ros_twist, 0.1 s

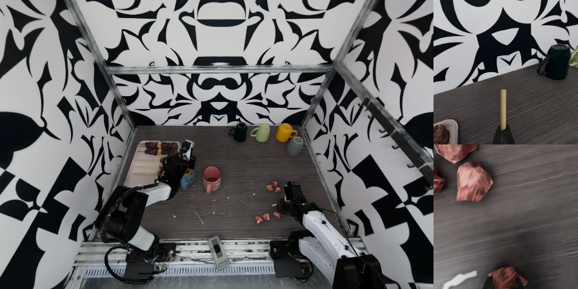R 187 -308 16, 40 -9 -91, -20 -98 1, 19. L 419 146 177, 93 -33 -16, -35 -93 -12, 3. Camera -128 41 909, 62 -2 -78, -2 -100 1

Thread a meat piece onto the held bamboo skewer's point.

right_twist: {linear: {x: 0.000, y: 0.000, z: 0.000}, angular: {x: 0.00, y: 0.00, z: 0.00}}
right_gripper: {position: 0.014}
left_twist: {linear: {x: 0.001, y: -0.001, z: -0.005}, angular: {x: 0.00, y: 0.00, z: 0.00}}
left_gripper: {position: 0.000}
